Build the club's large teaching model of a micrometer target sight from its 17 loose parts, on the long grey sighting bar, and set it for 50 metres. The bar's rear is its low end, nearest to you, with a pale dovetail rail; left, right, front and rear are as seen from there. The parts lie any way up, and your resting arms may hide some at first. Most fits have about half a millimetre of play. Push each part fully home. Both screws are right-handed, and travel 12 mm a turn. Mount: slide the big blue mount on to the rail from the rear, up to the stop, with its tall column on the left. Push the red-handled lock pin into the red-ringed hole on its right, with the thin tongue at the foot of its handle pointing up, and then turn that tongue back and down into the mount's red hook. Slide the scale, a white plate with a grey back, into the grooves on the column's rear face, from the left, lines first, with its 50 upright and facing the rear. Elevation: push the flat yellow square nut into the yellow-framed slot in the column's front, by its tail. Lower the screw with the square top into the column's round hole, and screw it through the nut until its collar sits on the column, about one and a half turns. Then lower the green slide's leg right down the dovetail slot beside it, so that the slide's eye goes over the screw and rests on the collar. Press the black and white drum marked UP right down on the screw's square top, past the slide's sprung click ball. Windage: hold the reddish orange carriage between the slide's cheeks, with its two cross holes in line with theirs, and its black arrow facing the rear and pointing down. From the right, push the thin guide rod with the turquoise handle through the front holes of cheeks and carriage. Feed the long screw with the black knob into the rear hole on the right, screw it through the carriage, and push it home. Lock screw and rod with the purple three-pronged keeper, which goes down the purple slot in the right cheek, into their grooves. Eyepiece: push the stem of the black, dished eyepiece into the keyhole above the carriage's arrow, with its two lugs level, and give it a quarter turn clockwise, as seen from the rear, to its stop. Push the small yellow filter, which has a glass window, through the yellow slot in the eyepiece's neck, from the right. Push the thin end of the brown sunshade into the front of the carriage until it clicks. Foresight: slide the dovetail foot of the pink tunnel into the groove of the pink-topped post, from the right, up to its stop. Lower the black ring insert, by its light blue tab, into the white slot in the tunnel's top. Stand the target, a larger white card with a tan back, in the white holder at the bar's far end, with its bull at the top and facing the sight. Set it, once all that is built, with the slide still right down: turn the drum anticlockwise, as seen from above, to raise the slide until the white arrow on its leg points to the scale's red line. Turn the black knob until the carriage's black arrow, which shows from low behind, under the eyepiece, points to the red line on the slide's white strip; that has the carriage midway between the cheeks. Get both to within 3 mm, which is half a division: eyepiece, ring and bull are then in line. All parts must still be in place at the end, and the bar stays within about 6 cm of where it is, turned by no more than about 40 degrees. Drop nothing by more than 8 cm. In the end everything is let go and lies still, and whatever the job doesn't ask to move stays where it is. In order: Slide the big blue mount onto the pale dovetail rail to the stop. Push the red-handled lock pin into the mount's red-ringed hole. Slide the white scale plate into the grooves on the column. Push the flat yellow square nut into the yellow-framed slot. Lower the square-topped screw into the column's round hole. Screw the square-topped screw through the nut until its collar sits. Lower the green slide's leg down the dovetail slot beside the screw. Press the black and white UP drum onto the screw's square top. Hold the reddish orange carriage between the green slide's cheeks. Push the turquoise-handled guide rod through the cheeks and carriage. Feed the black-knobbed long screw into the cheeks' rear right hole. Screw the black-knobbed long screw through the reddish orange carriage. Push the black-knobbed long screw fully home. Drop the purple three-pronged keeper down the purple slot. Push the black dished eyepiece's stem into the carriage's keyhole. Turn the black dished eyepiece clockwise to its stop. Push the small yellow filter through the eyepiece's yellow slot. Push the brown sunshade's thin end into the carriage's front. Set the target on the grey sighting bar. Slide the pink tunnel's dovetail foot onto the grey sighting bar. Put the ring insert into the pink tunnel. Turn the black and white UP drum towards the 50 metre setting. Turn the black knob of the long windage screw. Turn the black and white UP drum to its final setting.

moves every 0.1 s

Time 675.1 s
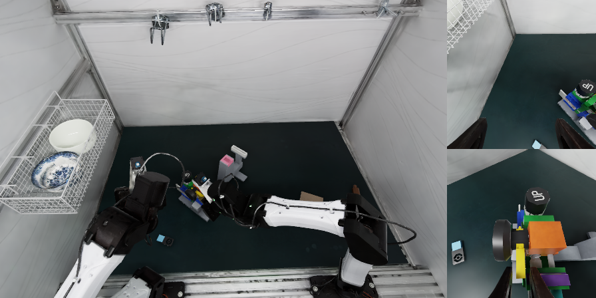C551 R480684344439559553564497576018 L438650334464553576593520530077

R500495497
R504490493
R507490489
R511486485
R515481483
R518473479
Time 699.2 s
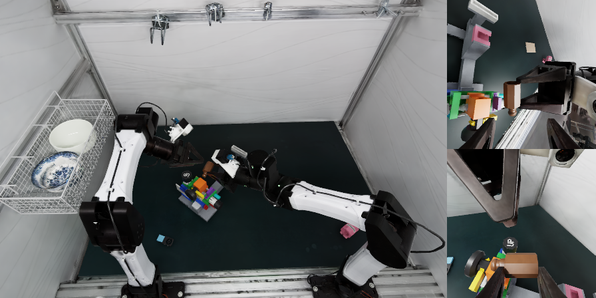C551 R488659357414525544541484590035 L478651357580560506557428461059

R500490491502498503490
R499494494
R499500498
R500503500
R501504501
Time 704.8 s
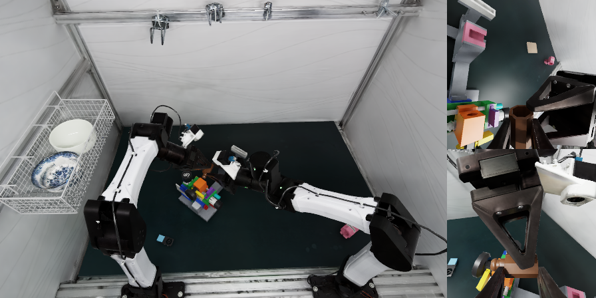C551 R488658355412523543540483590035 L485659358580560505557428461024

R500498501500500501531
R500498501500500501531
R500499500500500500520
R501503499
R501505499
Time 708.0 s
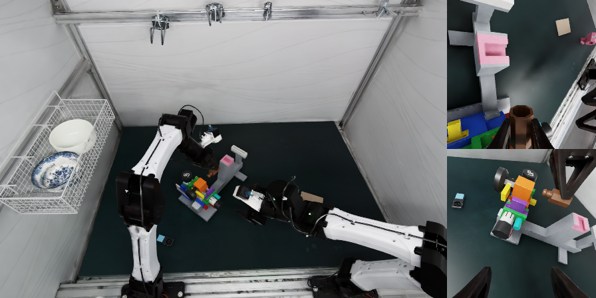C551 R512679338428552546537473589064 L490677369560580494563448442024

L491519498496501506490
L490520498496501506490
L492518498496501506490
L493516498497501506490
L494514499497500505490
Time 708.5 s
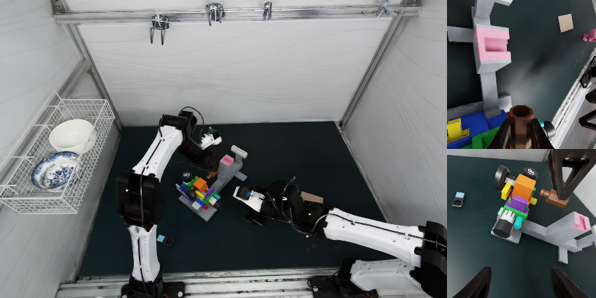C551 R512679338428552546537473589064 L489678369559580493563449441024

L494514499497500505490
L495513500497500504490
L495512500497500504490
L496511500497500504490
L496510500497500503490
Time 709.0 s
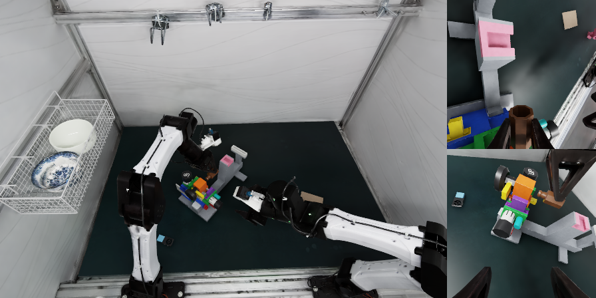C551 R512679338428552546537473589064 L489680368557582492564450442024

L498507500
L499503500
hold
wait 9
L498499499
L496499498
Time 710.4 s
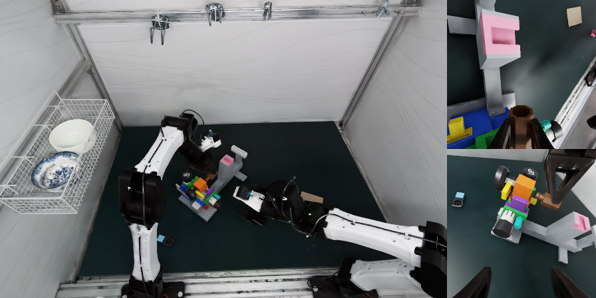C551 R512679338428552546537473589064 L488682369556583490565450443024

L495499496499499500490
L495500494
L496499493
L496498493499499500490
L496495493
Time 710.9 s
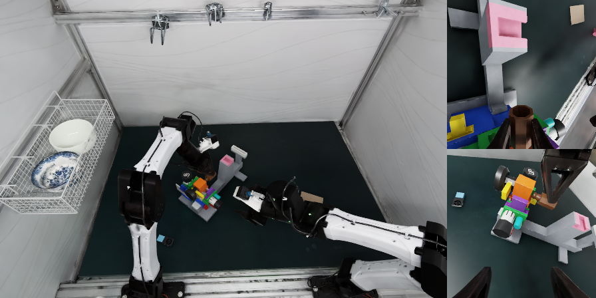C551 R512679338428552546537473589064 L486684368555583489566449445024

L496494493
L497492494
L499490495
L499489496
L499489495
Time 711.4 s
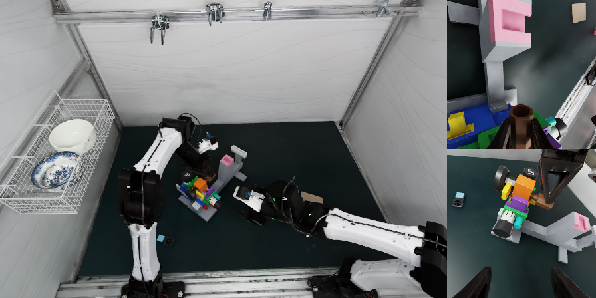C551 R512679338428552546537473589064 L486685367555583488566448446024

L499490495
L500491497
L500494499
hold
hold
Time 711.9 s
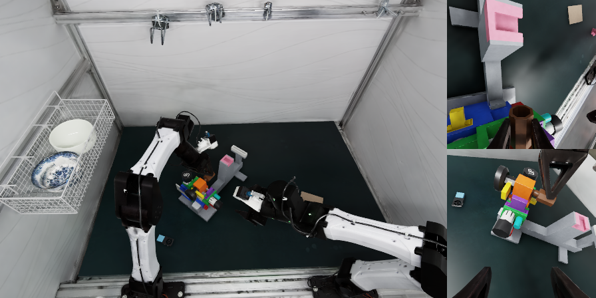C551 R512679338428552546537473589064 L485682366556583490566449444024

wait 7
L500501499
L499501498499499500490
L497501496
L496501495
L495500494
L494501492499500502490
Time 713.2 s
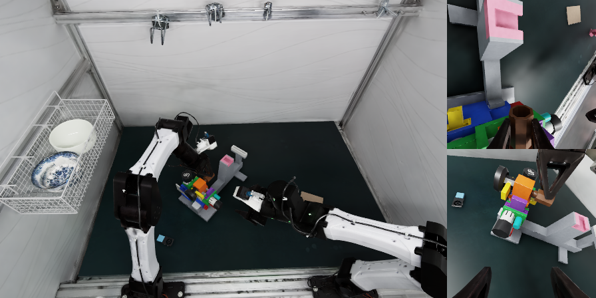C551 R512679338428552546537473589064 L485682366557582490566448445024

L493502490498500503490
L492502488497500503490
L492502489498500503490
L491502488497500503490
L491503488497500504490
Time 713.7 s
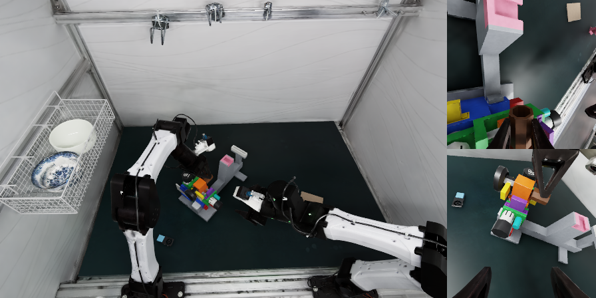C551 R512679338428552546537473589064 L483682363557582489566447446024

L492503489497500504490
L494502491498501504490
L495503492498501504490
L495502492498500504490
L494502492498500504490
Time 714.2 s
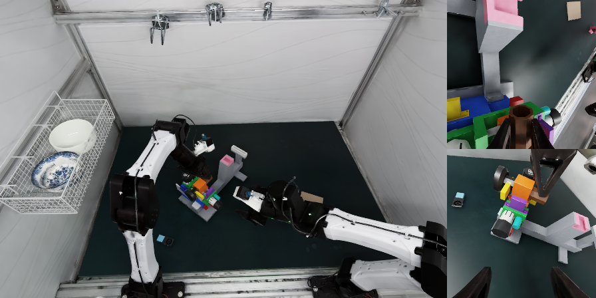C551 R512679338428552546537473589064 L483682363557582489566447446024

L495503492497500504490
L495503493497500503490
L496503493497500503490
L496503493497500503490
L496503494497500503490
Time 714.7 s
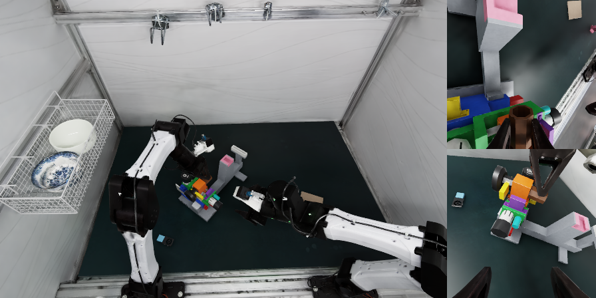C551 R512679338428552546537473589064 L483682362556582490566448446024

L497503494497500502490
L497502494497500502490
L497502494497500502490
L497502495497500502490
L497503495497500502490
L497502495497500502490
L497502495497500502490
L498502495497500502490
L498502495497500502490
L497502495497500502490
R506505509499502496500 L499501498499500501490
R513510517499504492500 L500500501500500500490
R522516525498505487500 L500500500500500500529
R528521529497506483500 L500500501500500500529
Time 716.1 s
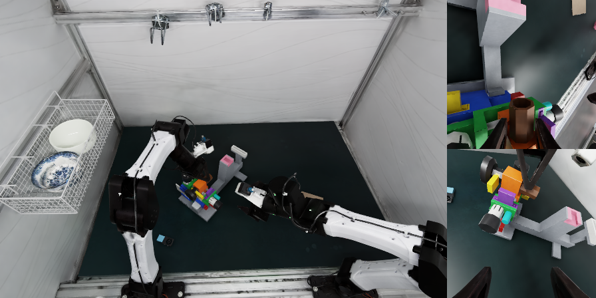C551 R514680342431554549539471587064 L482682361554583488567449447033

R526523525496505483500 L503498504502500498520
R529525521495503482508 L507495512506500495500
R533526520494503481508 L511493520510500492500
R533524519493503481500 L513492524512500491500
R535524516492502481500 L512489525512500491500
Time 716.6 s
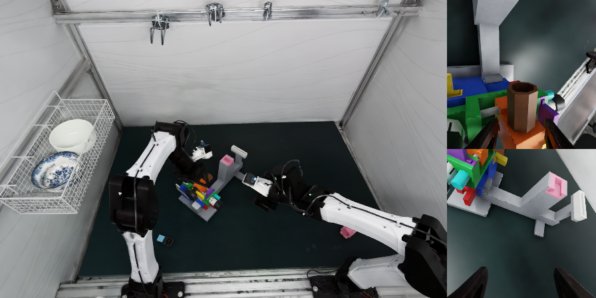C551 R527686354448568553541466584072 L480684357550585481570448451053

R537524514490502481500 L510486524511500492500
R538524512490502482500 L507485521510500493500
R540524510488502482507 L504486519509500494500
R542525507487501482507 L502488515506500495500
R542523505487501483500 L502488515506500495500
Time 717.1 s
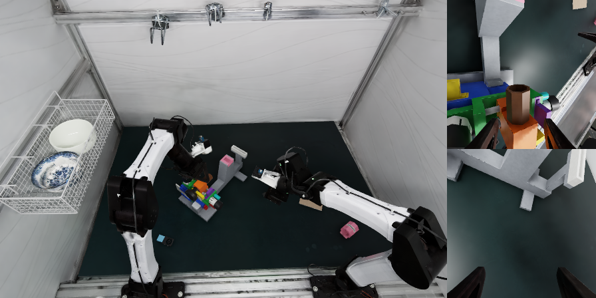C551 R541692362465580549540465585078 L479679359552584485568448448053

R544523501485501483500 L501486515506500495500
R545522498484500483500 L501487514505500496500
R544521497484500484500 L500487514505500496500
R546521494482500485508 L500484517506499494500
R547521490480500486508 L498481520507498493500
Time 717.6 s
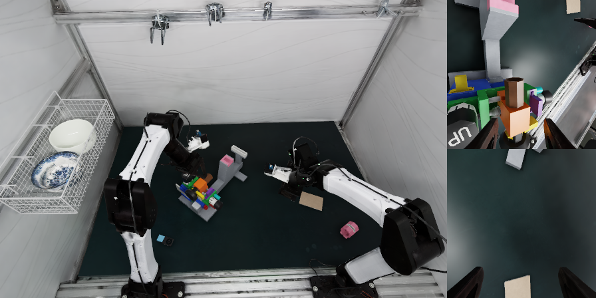C551 R558697366481590540538469587083 L477673360553584488568449447053

R545520488480500487500 L498480522508497492500
R545519484479500489500 L500478527511497490500
R545519480478499490500 L502476530512497489500
R543518480478499491500 L503476532513497488500
R542520477476498492500 L505477537515498486500
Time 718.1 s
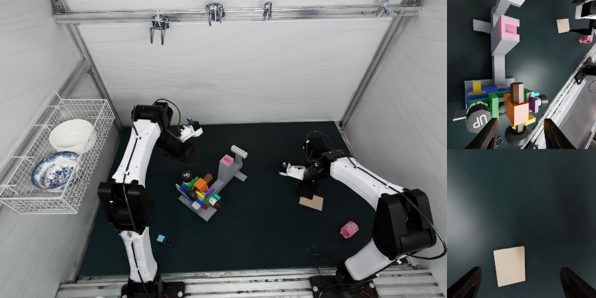C551 R575701366493597525539480590085 L475663366560580499567450445053

R541521474475498493500 L506479540516498484500
R535520473477498495500 L507483540515499485500
R526522474479498496500 L509485548519500484500
R517523475481497498500 L512485555522502482500
R509518480485498499500 L515490562525503480500
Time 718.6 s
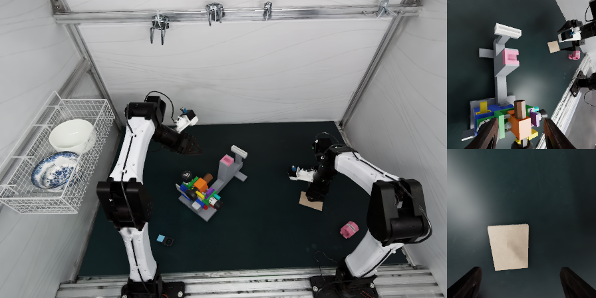C551 R586707364499599510538491592085 L475659374569572509562447442053

R506512482488498499500 L516494567527505478500
R503507484490499500500 L518502566528507478500
R502506484491499500500 L519509562527509478500
R502506484491499500500 L515508549522507483500
R502506484491499500500 L513507543522508484500
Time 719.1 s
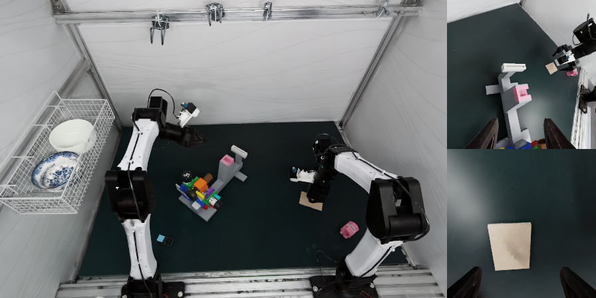C551 R587709363499600507537494593085 L480663392583552518548449428053

R502506485491500500500 L512505538523508485500
R501504488493500500500 L511506535522508485500
R500502492496500500500 L509507530519506488500
R500499497 L506506528518506489500
L505503525518506490500
